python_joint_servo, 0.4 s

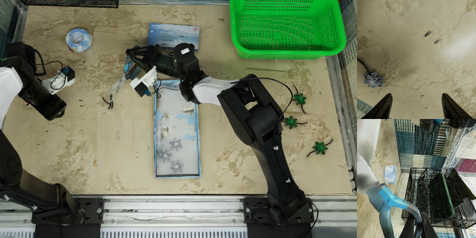R joints 36 138 84 54 -35 -94, 451 132 131, 33 94 -2, -4 4 100, 8. L joints 13 98 67 -55 -1 53, 304 375 69, 3 2 -100, -65 -76 -4, 70. Camera 1 -2 870, 31 -1 -95, 0 -100 1
right.servo_j([0.621, 2.414, 1.458, 0.937, -0.616, -1.645])
right.gripper.move(0.008)
left.servo_j([0.225, 1.714, 1.164, -0.968, -0.021, 0.931])
left.gripper.move(0.070)

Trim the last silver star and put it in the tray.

right.gripper.move(0.000)
left.servo_j([0.414, 2.040, 1.559, -1.077, -0.005, 0.840])
